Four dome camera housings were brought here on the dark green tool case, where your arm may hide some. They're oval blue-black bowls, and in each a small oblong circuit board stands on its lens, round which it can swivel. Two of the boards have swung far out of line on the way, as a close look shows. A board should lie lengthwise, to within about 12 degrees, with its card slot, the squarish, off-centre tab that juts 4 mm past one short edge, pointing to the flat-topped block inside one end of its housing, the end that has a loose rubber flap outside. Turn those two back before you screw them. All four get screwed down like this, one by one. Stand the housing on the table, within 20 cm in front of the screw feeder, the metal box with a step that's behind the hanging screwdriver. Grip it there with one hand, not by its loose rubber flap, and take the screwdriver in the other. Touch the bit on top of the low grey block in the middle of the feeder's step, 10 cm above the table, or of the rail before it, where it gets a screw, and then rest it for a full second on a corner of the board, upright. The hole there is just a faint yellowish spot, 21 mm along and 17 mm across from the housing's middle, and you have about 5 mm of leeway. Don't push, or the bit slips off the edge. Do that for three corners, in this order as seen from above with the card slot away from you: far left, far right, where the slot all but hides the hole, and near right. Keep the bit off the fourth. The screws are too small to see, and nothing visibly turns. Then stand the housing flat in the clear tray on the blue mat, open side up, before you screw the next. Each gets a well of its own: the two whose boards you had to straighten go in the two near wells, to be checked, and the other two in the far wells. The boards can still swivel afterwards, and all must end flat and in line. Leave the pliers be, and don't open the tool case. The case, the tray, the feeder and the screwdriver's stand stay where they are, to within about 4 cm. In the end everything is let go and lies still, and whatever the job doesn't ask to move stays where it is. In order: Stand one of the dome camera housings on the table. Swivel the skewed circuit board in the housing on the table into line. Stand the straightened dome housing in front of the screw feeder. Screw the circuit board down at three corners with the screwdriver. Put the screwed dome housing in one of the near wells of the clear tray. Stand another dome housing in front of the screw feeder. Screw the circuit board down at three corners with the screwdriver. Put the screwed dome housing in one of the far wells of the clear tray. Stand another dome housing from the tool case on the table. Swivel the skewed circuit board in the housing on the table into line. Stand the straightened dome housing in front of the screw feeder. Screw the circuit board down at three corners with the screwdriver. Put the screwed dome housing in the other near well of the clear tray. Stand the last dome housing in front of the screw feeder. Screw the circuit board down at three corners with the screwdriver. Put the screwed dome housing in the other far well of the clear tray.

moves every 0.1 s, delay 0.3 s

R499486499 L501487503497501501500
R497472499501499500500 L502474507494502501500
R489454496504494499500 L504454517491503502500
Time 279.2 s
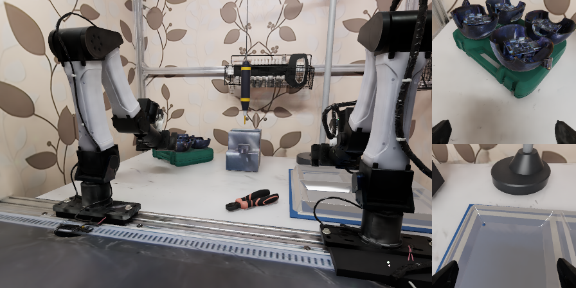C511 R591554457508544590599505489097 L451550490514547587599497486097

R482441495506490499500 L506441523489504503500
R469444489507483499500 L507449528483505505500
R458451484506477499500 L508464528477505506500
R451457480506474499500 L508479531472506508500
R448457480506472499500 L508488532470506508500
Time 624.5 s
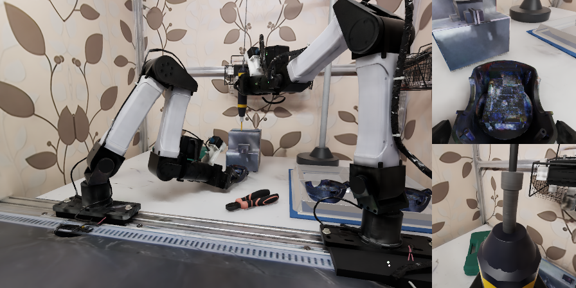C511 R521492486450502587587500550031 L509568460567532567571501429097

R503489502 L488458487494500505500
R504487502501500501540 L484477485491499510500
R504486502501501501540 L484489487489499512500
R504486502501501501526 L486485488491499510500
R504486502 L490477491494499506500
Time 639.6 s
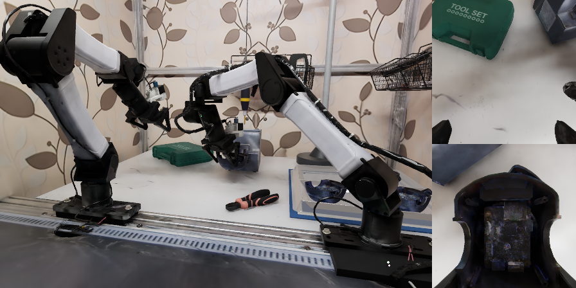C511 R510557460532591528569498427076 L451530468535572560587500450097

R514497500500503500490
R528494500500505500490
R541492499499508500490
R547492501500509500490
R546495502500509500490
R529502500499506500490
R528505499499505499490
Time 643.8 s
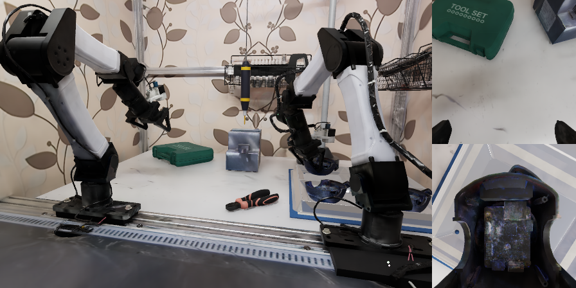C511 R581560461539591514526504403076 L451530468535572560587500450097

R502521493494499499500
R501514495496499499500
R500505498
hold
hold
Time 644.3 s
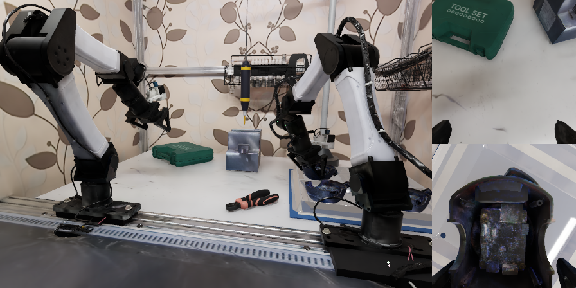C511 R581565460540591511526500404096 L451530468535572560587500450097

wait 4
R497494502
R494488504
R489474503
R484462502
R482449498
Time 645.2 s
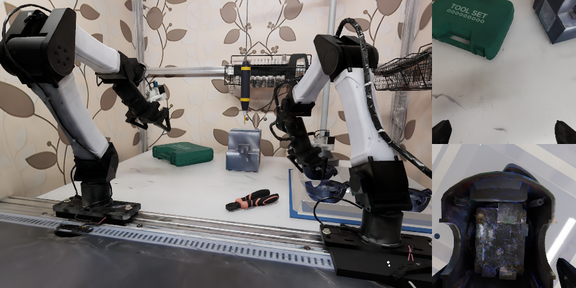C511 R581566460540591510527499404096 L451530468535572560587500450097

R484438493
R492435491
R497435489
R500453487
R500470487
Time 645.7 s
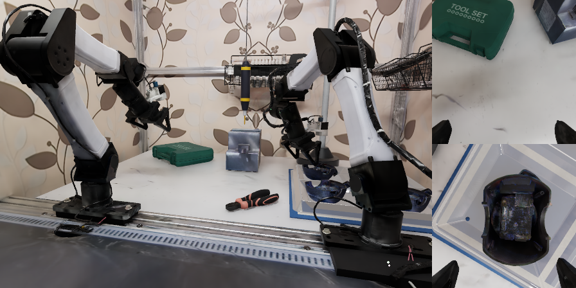C511 R576555463540591511529499404096 L451530468535572560587500450097

R500484487
R499488491
R498488495
R498488496
R498488498
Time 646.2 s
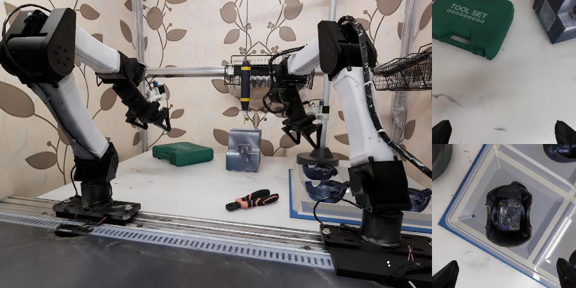C511 R576542462540591509528497404096 L451530468535572560587500450097

R498489499
R499492500
R500497501
hold
hold
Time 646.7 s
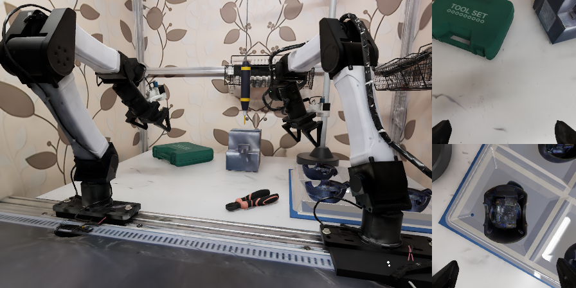C511 R575539460540591509527498404096 L451530468535572560587500450097

R500502501
hold
hold
hold
hold
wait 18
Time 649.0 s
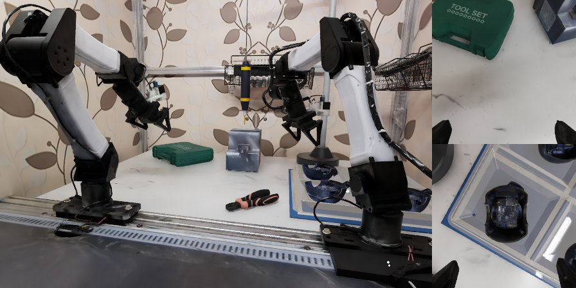C511 R575539460540591510527499404096 L451530468535572560587500450097

done
